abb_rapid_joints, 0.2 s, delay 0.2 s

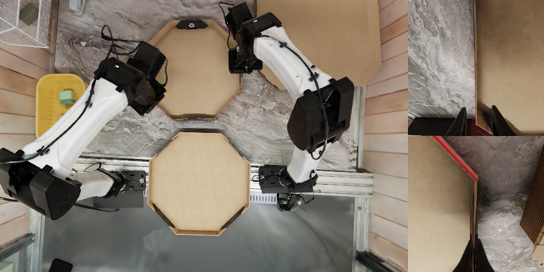R joints 23 125 99 -65 2 23, 381 -147 35, -2 -3 -100, 0 -100 4, 5. L joints -30 99 74 -66 0 -75, 269 150 85, 0 1 -100, 71 -70 0, 29. Camera 139 -13 739, 2 0 -100, -3 -100 0
T_ROB_R: MoveAbsJ [23.2,125.2,99.0,-64.8,2.3,23.1], vmax, fine, tool0;
T_ROB_R: g_MoveTo 5.3;
T_ROB_L: MoveAbsJ [-29.6,99.0,74.4,-65.6,-0.2,-75.1], vmax, fine, tool0;
T_ROB_L: g_MoveTo 28.9;

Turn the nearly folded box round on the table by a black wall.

T_ROB_R: MoveAbsJ [23.2,125.2,99.0,-64.7,2.1,23.1], vmax, fine, tool0;
T_ROB_R: g_MoveTo 29.8;
T_ROB_L: g_MoveTo 30.4;
